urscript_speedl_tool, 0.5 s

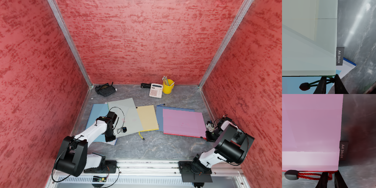R 511 881 289, -1 100 -1, 99 1 -11, 8. L -203 865 300, 0 100 -1, 31 -1 -95, 11. Camera 904, 1 77 64, 100 -1 0

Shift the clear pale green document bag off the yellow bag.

speedl(in_tool([0.000, 0.000, 0.000, 0.00, 0.00, 0.00]), a=5) # right
rq_move(255) # right
speedl(in_tool([-0.031, -0.038, 0.009, -0.01, 0.00, 0.00]), a=5) # left
rq_move(255) # left
